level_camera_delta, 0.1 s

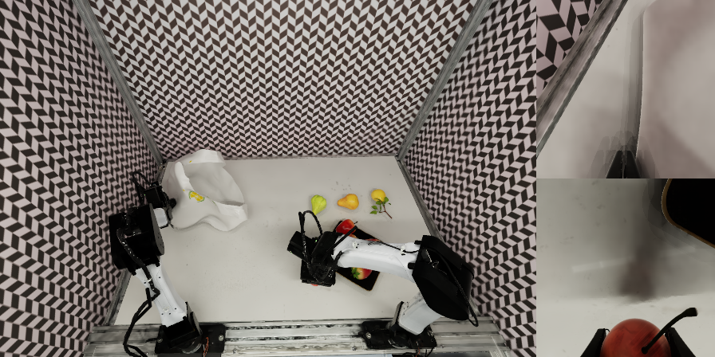R 135 844 262, -1 100 -1, 99 1 -16, 41. L -431 866 562, -29 71 64, 91 0 41, 2. Camera 889, -1 77 63, 100 2 0

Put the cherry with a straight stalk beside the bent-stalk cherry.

R504496498500498499459 L502499501501501500498
